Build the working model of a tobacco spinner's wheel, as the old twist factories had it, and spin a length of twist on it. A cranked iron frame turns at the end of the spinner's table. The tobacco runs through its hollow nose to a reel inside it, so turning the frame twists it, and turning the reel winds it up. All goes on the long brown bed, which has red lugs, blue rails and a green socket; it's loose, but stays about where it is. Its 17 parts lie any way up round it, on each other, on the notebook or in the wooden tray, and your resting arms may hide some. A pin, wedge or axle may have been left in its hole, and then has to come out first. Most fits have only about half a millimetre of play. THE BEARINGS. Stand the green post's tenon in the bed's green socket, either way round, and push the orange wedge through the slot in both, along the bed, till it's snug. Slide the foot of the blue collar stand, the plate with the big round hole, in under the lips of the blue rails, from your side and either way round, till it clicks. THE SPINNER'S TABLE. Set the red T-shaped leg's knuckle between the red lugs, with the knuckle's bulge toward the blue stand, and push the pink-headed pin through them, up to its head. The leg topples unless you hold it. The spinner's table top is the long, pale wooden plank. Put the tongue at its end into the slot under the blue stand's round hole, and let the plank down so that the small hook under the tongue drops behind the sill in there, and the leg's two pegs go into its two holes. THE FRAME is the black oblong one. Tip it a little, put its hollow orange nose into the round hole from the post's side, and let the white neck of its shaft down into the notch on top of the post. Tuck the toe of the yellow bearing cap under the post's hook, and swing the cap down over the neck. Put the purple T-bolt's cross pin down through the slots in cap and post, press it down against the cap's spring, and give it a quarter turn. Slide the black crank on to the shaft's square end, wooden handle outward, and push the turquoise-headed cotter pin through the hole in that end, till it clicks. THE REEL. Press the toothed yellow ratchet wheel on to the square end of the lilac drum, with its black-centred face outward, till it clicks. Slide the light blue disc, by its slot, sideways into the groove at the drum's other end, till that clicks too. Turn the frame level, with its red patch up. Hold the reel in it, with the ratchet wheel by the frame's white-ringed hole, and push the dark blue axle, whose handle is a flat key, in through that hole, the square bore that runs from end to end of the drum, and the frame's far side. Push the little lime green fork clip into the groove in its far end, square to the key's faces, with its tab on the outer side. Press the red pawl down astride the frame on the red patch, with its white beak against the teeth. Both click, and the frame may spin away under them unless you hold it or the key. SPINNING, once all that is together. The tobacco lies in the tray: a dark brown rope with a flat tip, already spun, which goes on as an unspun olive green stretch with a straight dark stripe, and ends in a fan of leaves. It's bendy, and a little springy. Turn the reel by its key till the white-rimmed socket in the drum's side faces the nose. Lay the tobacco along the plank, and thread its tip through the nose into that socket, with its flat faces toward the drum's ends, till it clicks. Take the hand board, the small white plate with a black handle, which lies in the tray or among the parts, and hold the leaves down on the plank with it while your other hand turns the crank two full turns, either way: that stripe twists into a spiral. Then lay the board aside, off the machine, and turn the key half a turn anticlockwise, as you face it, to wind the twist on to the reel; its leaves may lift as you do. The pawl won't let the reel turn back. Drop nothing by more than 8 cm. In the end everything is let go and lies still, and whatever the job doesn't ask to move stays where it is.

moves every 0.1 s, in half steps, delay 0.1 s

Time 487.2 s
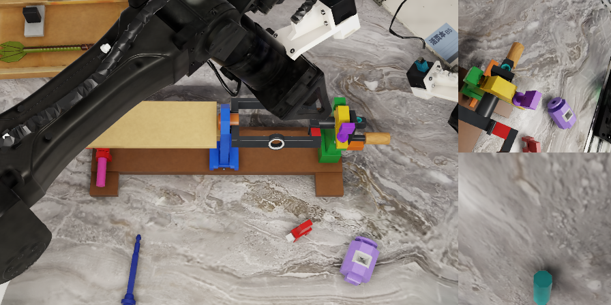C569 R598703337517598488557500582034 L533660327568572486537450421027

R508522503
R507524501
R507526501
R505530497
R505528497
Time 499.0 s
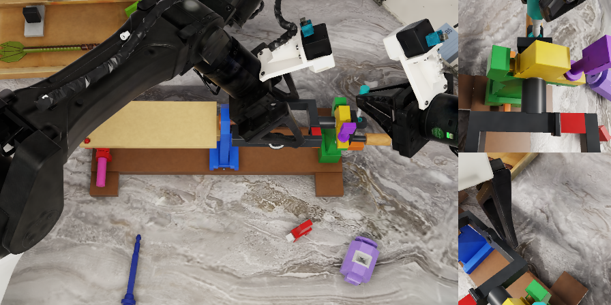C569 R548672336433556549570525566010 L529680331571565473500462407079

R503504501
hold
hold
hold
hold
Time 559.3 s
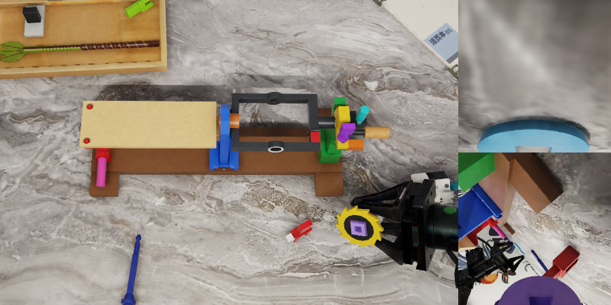C569 R548694302416548525521572434040 L403707297529594481557499582086

L502504499
hold
hold
hold
hold
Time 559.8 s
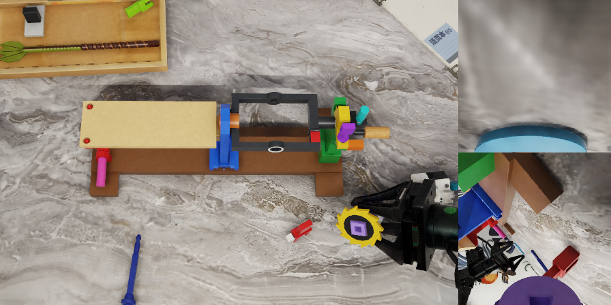C569 R548694302416548525521572434040 L403708297530594480557499582086

L501500497
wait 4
L499500498499500498460
L499500498499500498460
L499500498499500498460
L502498499499500498460
L502498499499502498460
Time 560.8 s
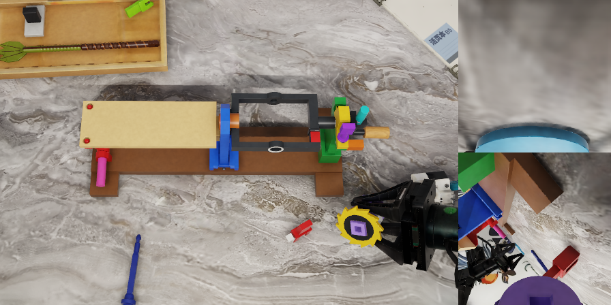C569 R548694302416548525521572434040 L403708297530593480557499582063

L502498499499500498460
hold
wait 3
R495478503527488495490 L500462500
R491456505552478491490 L501426502
R487436505572468488490 L500412513522498511490
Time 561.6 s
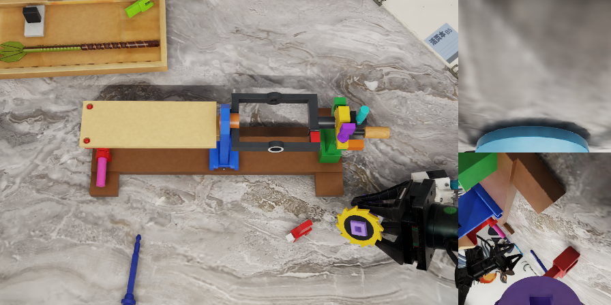C569 R548693303416548526524575438040 L403706296531593479556500583063

R484426504581464487490 L503412519543496523490
R479426499583460487490 L509428522561494532490
R478428496584458488490 L513446529570492536490
R476428497586458487490 L514464554577496537490
R476426497586458487490 L512466577583502538490
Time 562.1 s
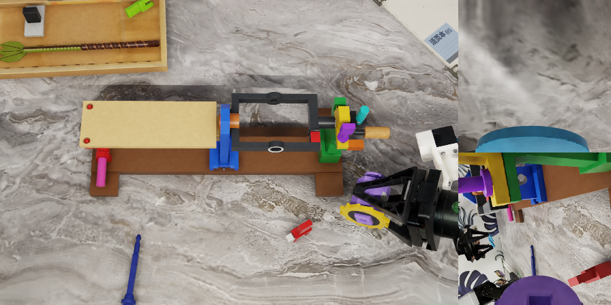C569 R547680305414542530540591487040 L406692298518598507556484581063

R478424496588458487490 L514468601584508538490
R478422496588458488490 L515468616584514538490
R477424494588456488490 L514466614582514537490
R476426492588456488490 L508462608582512537490
R476428488590456487490 L503456593579510536490
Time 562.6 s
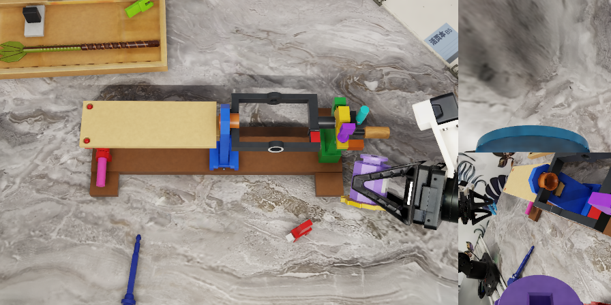C569 R544667307410535528544578544040 L415691308506589544570465562063

R476434483588458488490 L501448580578508534490
R471438470579456488490 L500446565562508511490
R466440461573456489490 L499444555544508489490
R453440430551452490490 L500446545529512469490
R441446402530448489490 L513454534522520460490
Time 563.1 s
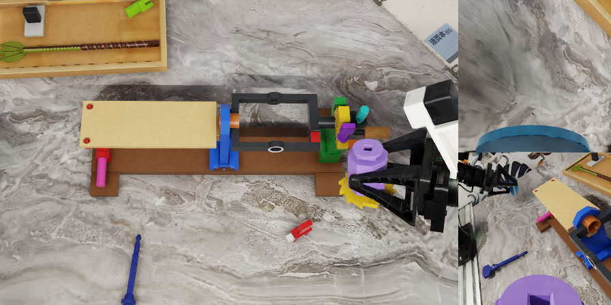C569 R538653305407531518529536589040 L417691314507576565573452548063

R431452374514448488490 L524450528521528453490
R433460361505450484490 L532448519520532451490
R436480380502456481490 L538452508517536446490
R436492407498464479490 L541454497516538440490
R447510453503484480490 L541458488515538436490
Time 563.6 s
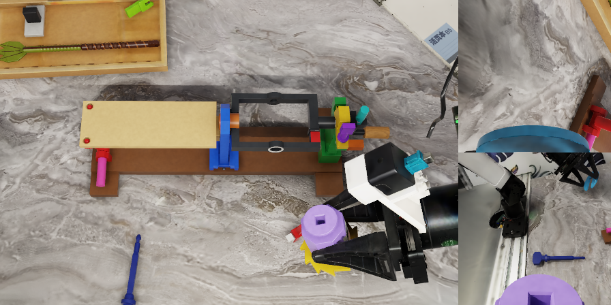C569 R524644282407535488496525597040 L420690313537570561558431544063

R456516489512502485490 L543460483515538436490
R457524517524516490490 L542460481516536440490
R448534531529520492490 L537460481519534445490
R432544546538522492490 L532462479519530450490
R420546563546526492490 L529464478516526453490
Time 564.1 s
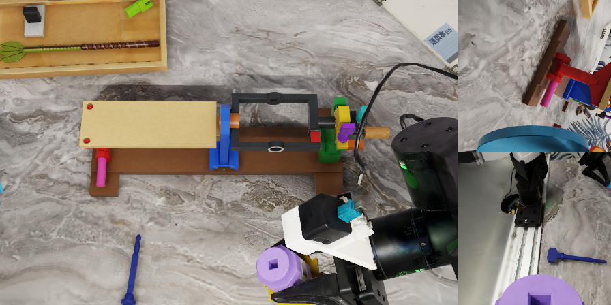C569 R514648275412545484490516598040 L425689309573549547532414540063

R407550577554530495490 L528464476514522452490
R399550588562532498490 L527466475513522451490
R393548593567534499490 L519468484514514466490
R390540597572534504490 L510470493513506482490
R387534596575532506490 L504470498516500496490
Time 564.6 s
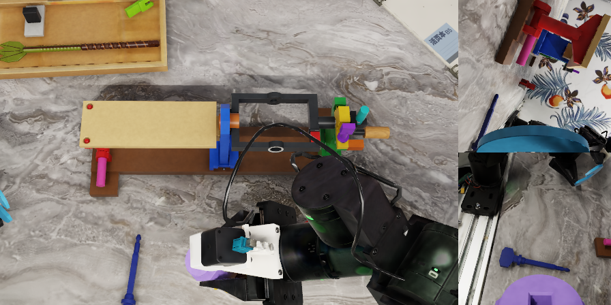C569 R496662282417555503495488599040 L430688304591523535509408538063

R389530595578530507490 L499476503512498501490
R388524593581530508490 L497482504509498500490
R387520592582528510490 L497484504507496501490
R383512592585528512490 L497486504505496502490
R377498593586526514490 L499490503
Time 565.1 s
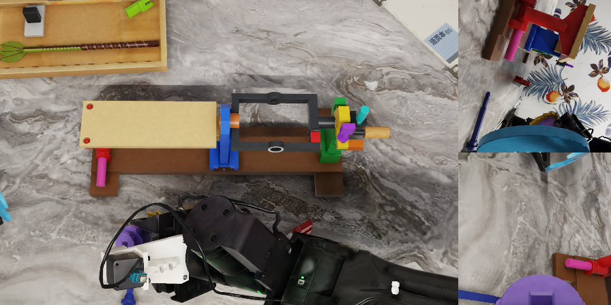C569 R475681292423556530497450587040 L430686304591520536508406533063

R370484594588526518490 L500496500
R371478591589526520490
R376482586588526518490
R382490581587526516490
R425470559563522517490
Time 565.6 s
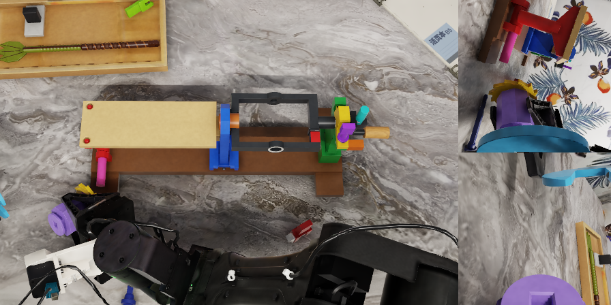C569 R447696307427536558498413550040 L430685304590521537509405531063

R467450537541518519490
R498434521523514519490
R499434516515512521490
R499448512509510518490
R500452509507510519490
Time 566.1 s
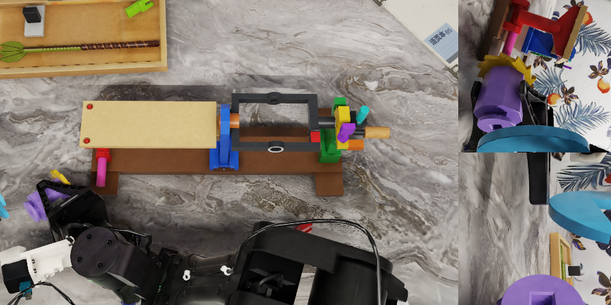C569 R443695311429525565500407536040 L430685304590521537509405531063

R499458507506508515490
R497466504505506513490
R498476501502502508490
R499484498
R500492500
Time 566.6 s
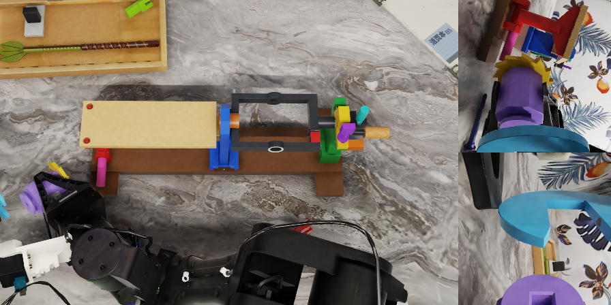C569 R443691312430519569507406533040 L430685304590521537508406532063

R499494498
R499494498
R500494500
hold
hold
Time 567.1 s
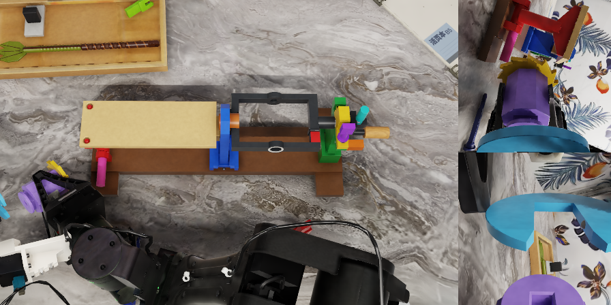C569 R443689312430518569508406533040 L430685304591520537508406532063

R501508497
R501508497
R501508497
R501508497
R499508498
R499506498
R500506500
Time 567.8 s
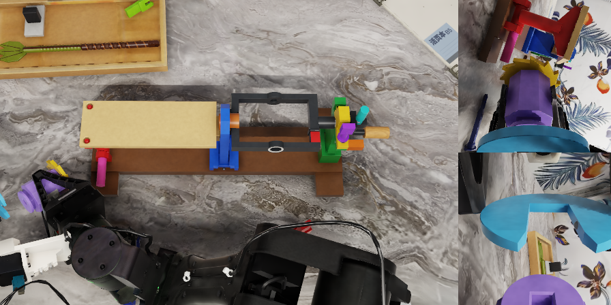C569 R443689312430518569508406533040 L430685304590521537508406532063

R500504500
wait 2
L500508518
L499516534499502498490
L497518542
L494514546
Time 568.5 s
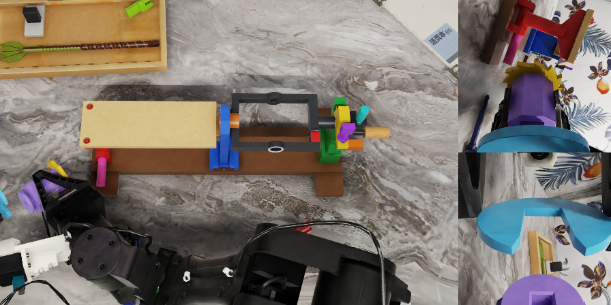C569 R443689312430519569508406533040 L430687306591521536508406534063

L494510541
L495506539504496498490
L496506536
L497504533
L497502529
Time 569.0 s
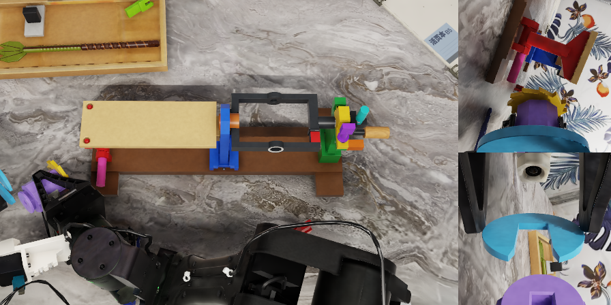C569 R443689312430519569508406533040 L430690311591520535507406535063

L503498519
L505494511
L507494505
L507492505
L505490506
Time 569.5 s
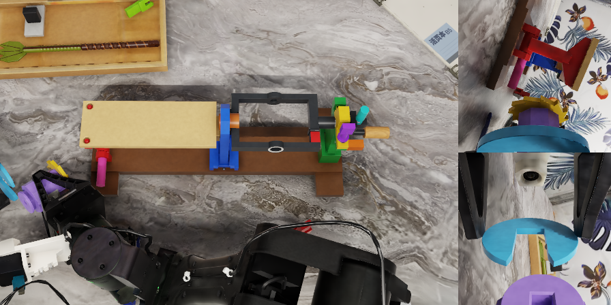C569 R443689312430519569508406533040 L430691312591520536507407535063

L505490509507498501490
L504490507507498501490
L502488508507498501490
L502488508507498501490
L502490508505498502490
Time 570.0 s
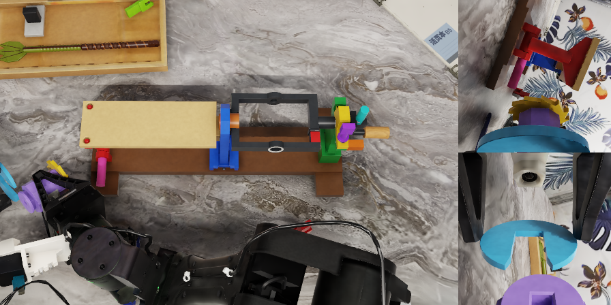C569 R443689312430519569508406533040 L431691312591520536506406535063

L501492506
L499496503
hold
hold
hold
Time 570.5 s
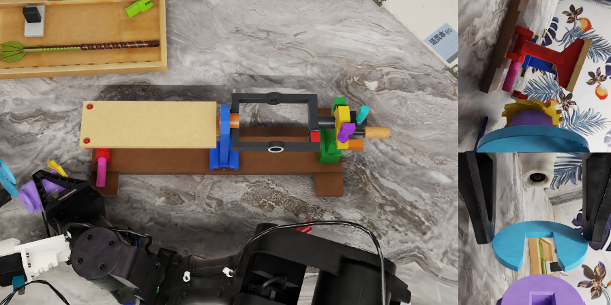C569 R443689312430519569508406533040 L431689313591519537507406533063

L504500495
L509500491
L511498490
L511496490503502501490
L507496496
L505498497
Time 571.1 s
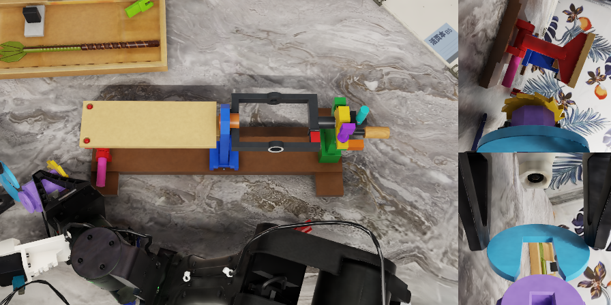C569 R443689312430519569508406533040 L433689311591519537506406534063

L505500502
L506500504
L505500502
hold
hold
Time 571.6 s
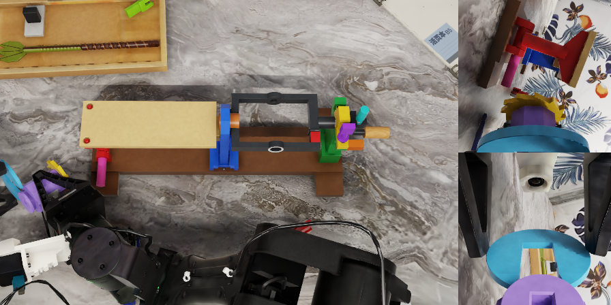C569 R443689312430519569508406533040 L433689311591519537506406533063

hold
hold
L505498497
L510498493
L511498490
L511498490
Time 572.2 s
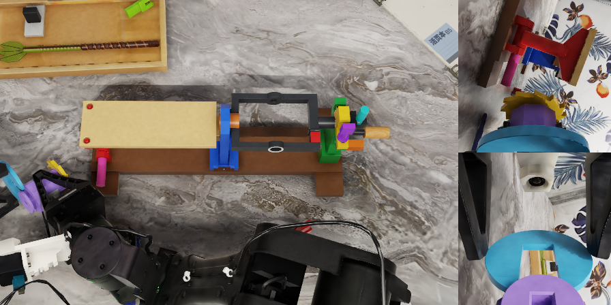C569 R443689312430519569508406533040 L434689310591519537507406532063

L511498490
L510498493
L511498490
L511498490
L509498491
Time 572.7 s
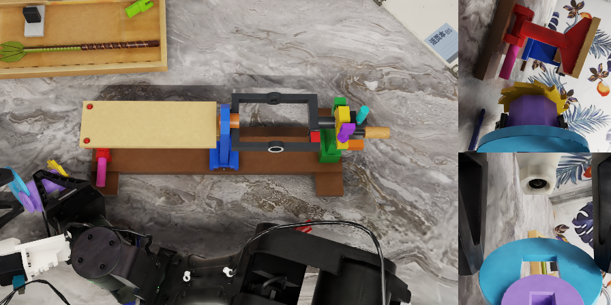C569 R443689312430519569508406533040 L436688308591519537507406532063

L509498491
L512498489
L513498486
L518496482
L520496478494504496490
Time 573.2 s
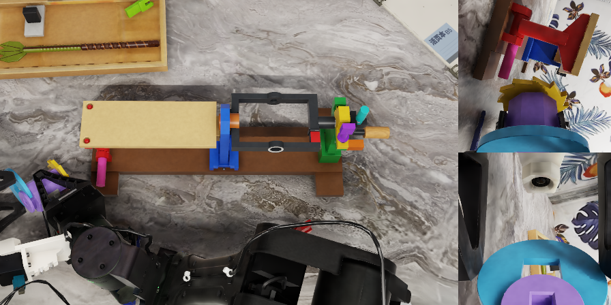C569 R443689312430519569507406533040 L437688308590520539508405529063

L522496477491504496490
L527494473488504495490
L529494469487504493490
L500500500500500500490
L500500500
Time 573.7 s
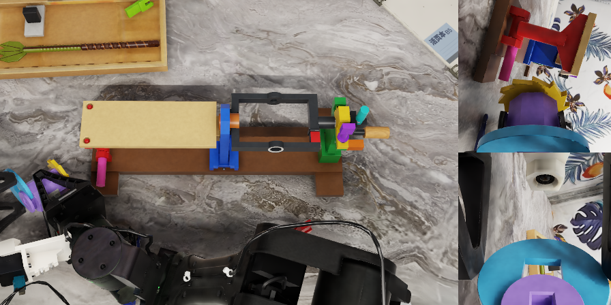C569 R443689312430518569507405532040 L437688308589521541511404527063

L503502496
L503502496
L507502492495504496490
L510502488491506491490
L513502486487508489490
L518500482484510486490
L516496483487510489490
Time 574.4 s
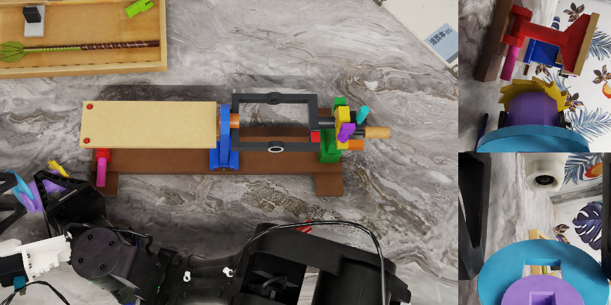C569 R443690312430519569506406533040 L437689308590520540509404528063

R498496501 L516494483487508489490
R498494501 L516494483488506490490
R497494499 L516494483486506491490
R497494499 L516494483486506491490
R498494501 L516494483486506491490
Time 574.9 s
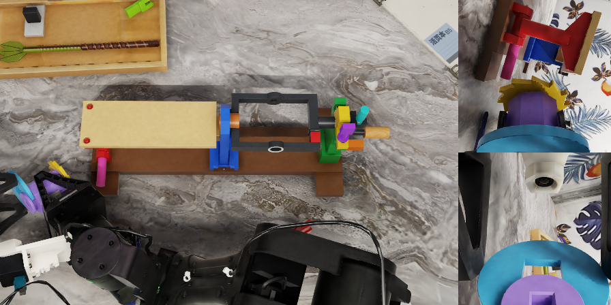C569 R443690312430520569506406533040 L437689308590519539509404528063

R498494501 L516494483486506491490
R498494501 L516494483486506491490
R498494501 L516494483486506491490
R498494501 L516494483486506491490
R497494499504500503490 L516494483486506491490
R496494500504500500490 L516494483486506491490
R496494502 L516494483486506491490
R495494503 L516494483486506491490
R493494504 L516494483486506491490
R492494506 L516494483486506491490
R490494507 L516494483486506491490
R490496507 L516494483486506491490
R488496506 L516494483486506491490
R486496507 L516494483486506491490
R486496507 L516494483486506491490
R485496506 L518494482486506491490
R486498503 L517494480486506491490
R486498503 L517494480486506491490
R486498503 L517494480486506491490
R487498505 L519494479486506491490
R487498505 L519494479486506489490
R484498504 L519494479486506489490
R484498504 L519494479486506491490
R484498504 L519494479486506489490
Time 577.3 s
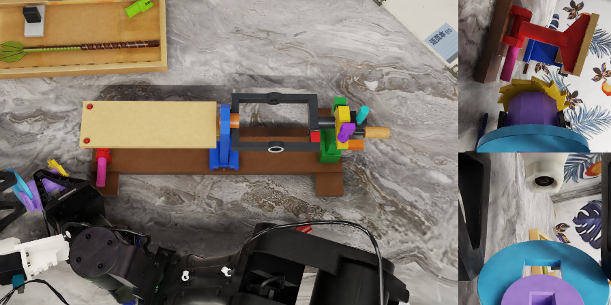C569 R443690312431519569506406533040 L437689308590519539509404527063

R486498503 L519496479486506489490
R486498503 L520496478486506489490
R486498503 L520494478486506489490
R486498503 L520496478486506489490
R486498503 L520496478486506489490
R486498503 L520494478486506489490
R486498503 L520494478486506489490
R486498503 L520496478486506489490
R486498503 L520496478486506489490
R486498503 L520494478486506489490
R500500500500500500490 L520494478486506489490
L520496478486506489490
L520496478486506489490
L520496478486506489490
L520496478486506489490
L520496478486506489490
L520494478486506489490
L520496478486506489490
L520496478486506489490
L520494478486506489490
L520494478486506489490
L520496478486506489490
R500500500503500496490 L520496478486506489490
R500498500504498495490 L520494478486506489490
R498498501508498494490 L520496478486506489490
R499498503509498491490 L520496478486506489490
R498498501509498491490 L520496478486506489490
R498498501509498491490 L520496478486506489490
R500498500509498491490 L520496478486506489490
R498498501509498491490 L520496478486506489490
R500498500509498491490 L519496477486506489490
R498498501509498491490 L519496477484506490490
R498500501507498492490 L519496477484506490490
R498500501507498492490 L519496477484506490490
R498498501509498491490 L519496477484506490490
R496498502511496487490 L519496477484506490490
R496500505510496488490 L519496477484506490490
R496500505510496488490 L519496477484506490490
R493500504510496488490 L519496477484506490490
R492500506510496488490 L519496477484506490490
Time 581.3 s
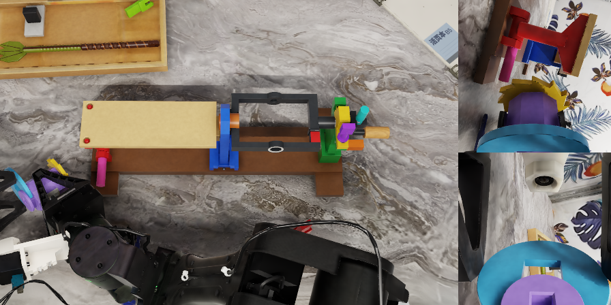C569 R443690313431519570506405531040 L437688308590519539509404527063

R490502507510496488490 L519496479484506490490
R488502508509496491490 L518496477484508490490
R488504508509496491490 L518498477485508492490
R486504507507496492490 L519498477483508493490
R486506507507496492490 L519500475483508493490
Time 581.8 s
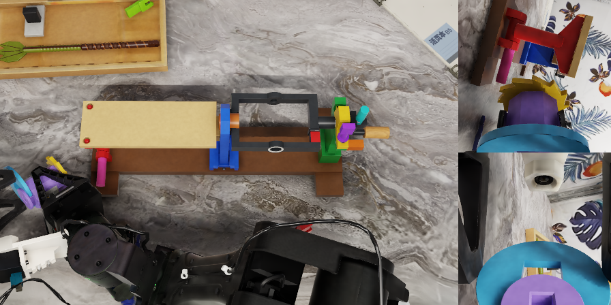C569 R442689313431519570505405530040 L437688309590518540508404526063

R486508507507496492490 L520500474483508493490
R486508507507496492490 L520500474483510493490
R486508507507496492490 L522500473482510491490
R486508507505496493490 L521500471480510492490
R488508506505496493490 L523502470480510492490
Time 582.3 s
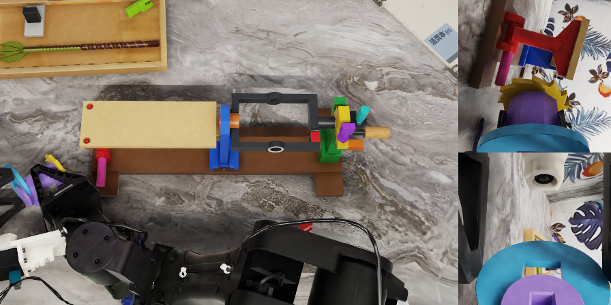C569 R442689314431518570505405530040 L436688309590518541508403525063

R487508505505496493490 L523502470480510492490
R487508505505496493490 L523502470480510492490
R488510506505496493490 L523502470480510492490
R485510506505496493490 L523502470480510492490
R485508506505496493490 L525502469480510492490
R488508506505496493490 L525500469480510492490
R487508505505496493490 L524500468480512492490
R487508505505496493490 L524500468480512492490
R488508506505496493490 L526500467480512492490
R488510506505496493490 L526500467480512492490
R487508505505496493490 L526500467480512492490
R488510506505496493490 L526500467480512492490
R487510505505496493490 L526500467480512492490
R487510505505496493490 L526502467480512492490
R487510505504496491490 L526502467480512492490
R487510505504496491490 L526502467480512492490
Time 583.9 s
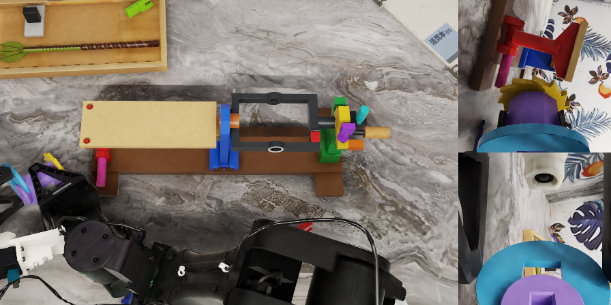C569 R442689314431518570505405529040 L436688310589518542508403525063

R487510505504496491490 L527502466480512492490
R487510505505496493490 L527502466480512492490
R500500500500500500490 L527502466480512492490
L527502466480512492490
R502500499 L527502466480512492490
R504500498 L527502466480512492490
R505500497 L527502466480512492490
R508500498 L527502466480512492490
R508500498 L526502467480512492490
R508498498 L526500468480512492490
R506498499 L525500469480510492490
R506498499 L525500469480510492490
R506496499 L525500469482510491490
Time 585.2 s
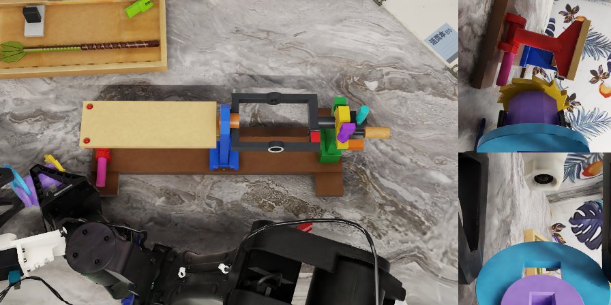C569 R442689314431518570506405530040 L436688309589518541508404525063

R504498500 L523498470482510491490
R504496500 L523498470482510491490
R504496500 L523498470480510492490
R504496500 L523498470480510492490
R504496500 L523498470480510492490
R504496500504500495490 L524500468480512492490
R504496500507498492490 L526502467478512493490
R504494500508498489490 L525504465479514495490
R504494500511498487490 L526506462478516496490
R504494500511498487490 L526506462478516496490
R504494500511498487490 L526506462478516496490
R504494500510498488490 L526506462479516495490
R504494500510498488490 L526506462479514495490
R504494500510498488490 L526506462478514496490
